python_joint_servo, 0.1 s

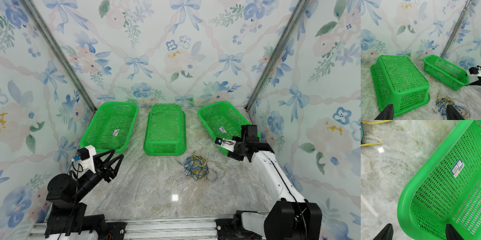R joints -4 76 57 -41 -5 -74, 333 -316 141, 50 5 -86, 82 -35 45, 59. L joints 4 22 26 -4 39 -18, 231 212 289, 81 -58 -1, -55 -77 32, 59. Camera -48 -24 848, 63 -3 -78, -3 -100 2
right.servo_j([-0.070, 1.332, 1.003, -0.708, -0.090, -1.287])
right.gripper.move(0.059)
left.servo_j([0.068, 0.389, 0.449, -0.070, 0.680, -0.315])
left.gripper.move(0.059)

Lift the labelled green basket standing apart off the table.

right.servo_j([-0.071, 1.323, 1.006, -0.721, -0.103, -1.288])
